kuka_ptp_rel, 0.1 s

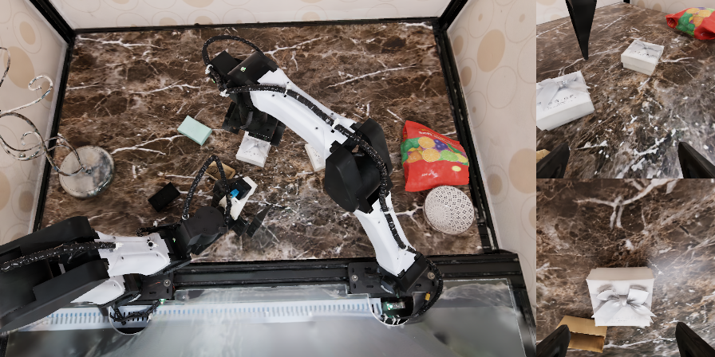R joints 42 134 124 -78 0 63, 343 3 90, 1 1 -100, -36 -93 -2, 93. L joints -64 92 14 52 -15 -7, 197 11 69, 63 -66 -41, -73 -69 0, 93. Camera 4 -27 811, 30 0 -95, -3 -100 -1

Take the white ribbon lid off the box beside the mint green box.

R: PTP_REL {A1 0.05, A2 0.13, A3 0.22, A4 -0.12, A5 0.10, A6 0.00}
R: GRIP(93.6)
L: PTP_REL {A1 -0.04, A2 0.11, A3 -0.02, A4 0.16, A5 -0.03, A6 -0.02}
L: GRIP(93.6)
